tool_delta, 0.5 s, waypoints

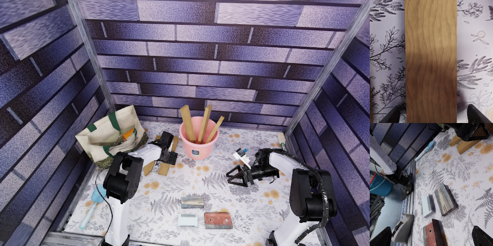R 203 726 376, -95 30 -7, 17 71 68, 87. L -93 867 565, 10 91 39, 97 0 -24, 74. Camera 885, 0 71 70, 100 -1 0

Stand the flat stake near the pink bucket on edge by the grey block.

R509497499499500500501 L493495482500499500455
